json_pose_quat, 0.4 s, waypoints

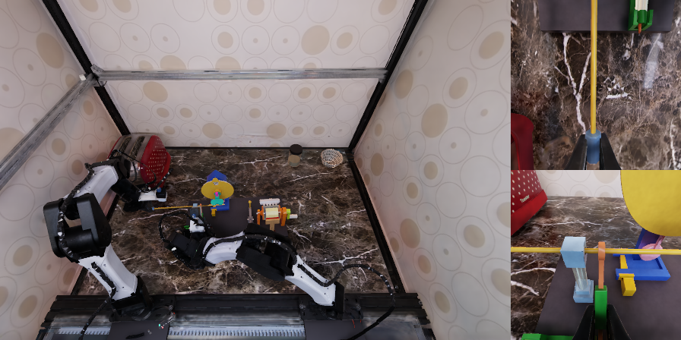R 294 151 60, 92 7 -39, 7 -100 0, 9. L 324 349 108, 2 -26 -97, -100 -6 0, 12. Camera -127 -56 885, 64 -1 -77, -1 -100 0
{"right": {"position": [0.294, 0.151, 0.060], "rotation": [0.019, -0.834, -0.030, -0.551], "gripper": 0.009}, "left": {"position": [0.324, 0.349, 0.108], "rotation": [0.089, 0.724, -0.678, 0.095], "gripper": 0.012}}

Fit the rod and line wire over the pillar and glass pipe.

{"right": {"rotation": [0.020, -0.834, -0.030, -0.551], "gripper": 0.000}, "left": {"position": [0.324, 0.336, 0.108], "rotation": [0.089, 0.726, -0.675, 0.093], "gripper": 0.000}}
